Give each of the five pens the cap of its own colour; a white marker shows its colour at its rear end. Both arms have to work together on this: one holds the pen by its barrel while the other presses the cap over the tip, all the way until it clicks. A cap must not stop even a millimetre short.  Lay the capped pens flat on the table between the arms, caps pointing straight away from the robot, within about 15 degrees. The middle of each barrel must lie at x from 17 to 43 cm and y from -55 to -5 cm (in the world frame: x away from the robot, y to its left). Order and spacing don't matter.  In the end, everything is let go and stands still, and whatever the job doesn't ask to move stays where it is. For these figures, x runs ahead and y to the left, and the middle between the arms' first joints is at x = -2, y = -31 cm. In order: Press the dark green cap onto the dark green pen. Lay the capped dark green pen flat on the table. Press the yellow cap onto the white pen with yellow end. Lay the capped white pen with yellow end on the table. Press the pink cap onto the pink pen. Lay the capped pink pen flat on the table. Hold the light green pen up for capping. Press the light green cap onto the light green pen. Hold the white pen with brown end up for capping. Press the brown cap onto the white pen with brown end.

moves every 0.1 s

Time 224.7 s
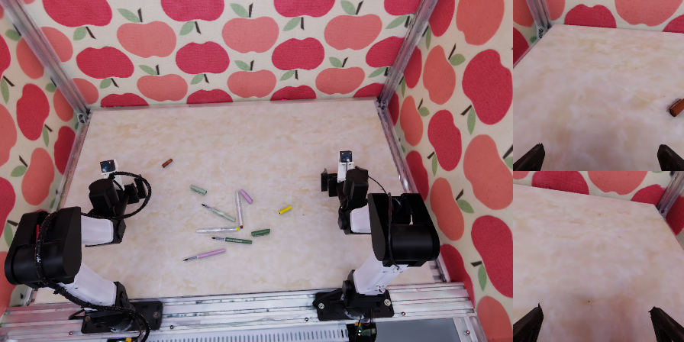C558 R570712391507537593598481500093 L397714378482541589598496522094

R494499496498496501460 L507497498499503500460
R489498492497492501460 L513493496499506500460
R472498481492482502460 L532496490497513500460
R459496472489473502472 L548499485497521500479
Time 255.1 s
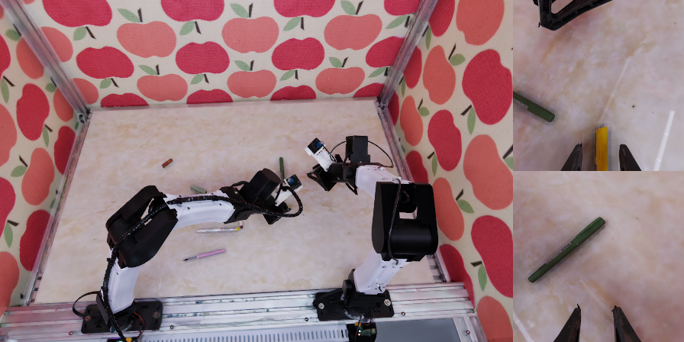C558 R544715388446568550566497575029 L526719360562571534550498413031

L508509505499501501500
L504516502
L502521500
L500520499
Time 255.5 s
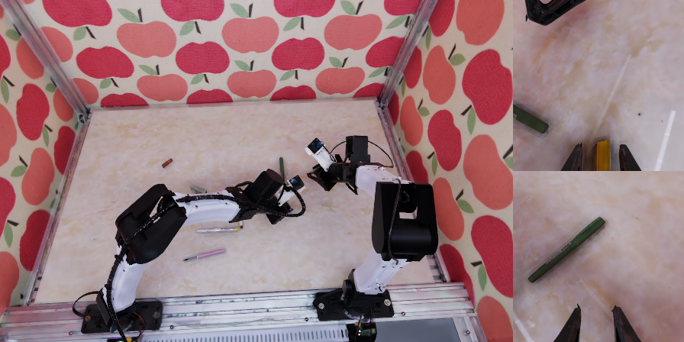C558 R544715388446568550566497575029 L528724362561572533549498413031

L500519499
L499514498
L498511497
L496509496
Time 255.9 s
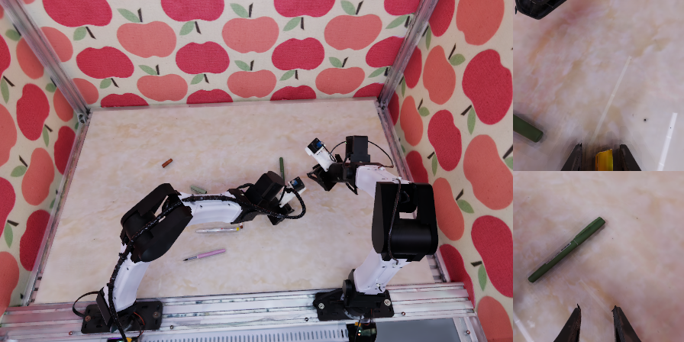C558 R544715388446568550566497575029 L529726362562571534549498413031

L495509495
L494510494
L494511494
L495509495
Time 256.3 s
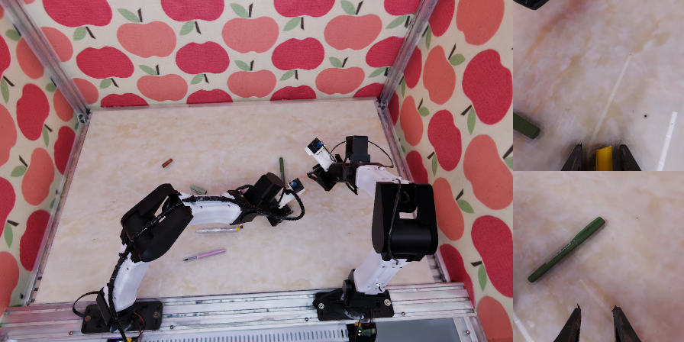C558 R544715389447568550566497575029 L528727362562571533549498413031

L497505497
L497504497499500501470
L497504497499500501470
L497505497499500502488
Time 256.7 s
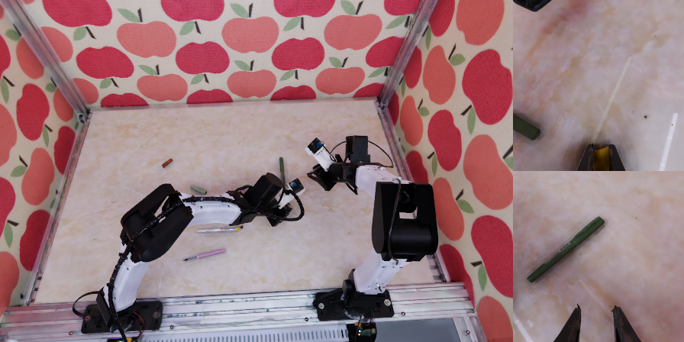C558 R544715389447568550566497575029 L529727362562570534549499413013

L497504497499500502488
L497504497499500502488
L497504497
L497504497
L497490497
L497476497
L493464497497497501490
L490452500496494499490
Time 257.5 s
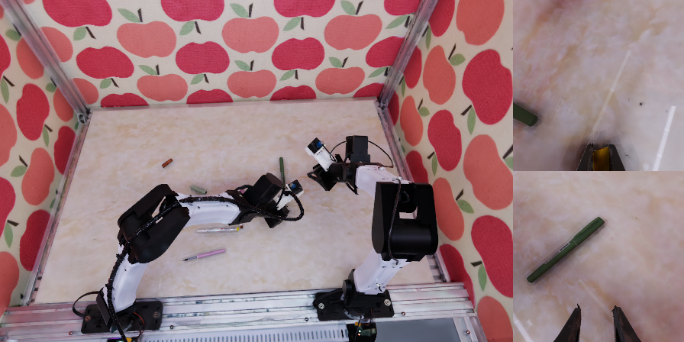C558 R544715389447568550566496575029 L526727359559575531549498413013

R495497496500498500500 L479443505494483492490
R489493492500496500500 L470437510493473486490
R473491480500491500500 L451442513490459479490
R459488469499485500500 L435452517487449475490
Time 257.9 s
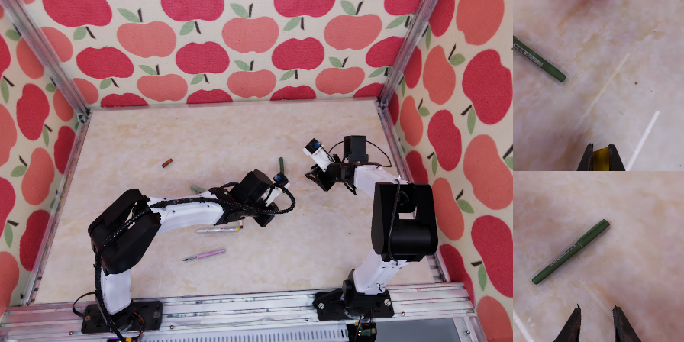C558 R540714387445568548563496578029 L513717356555576534567484428013

R441490454500479500500 L425462520488441469490
R433496442498475500500 L426463523491437464490
R429510434496473499500 L428461525498436460490
R430518434496472499500 L429458528503435457490
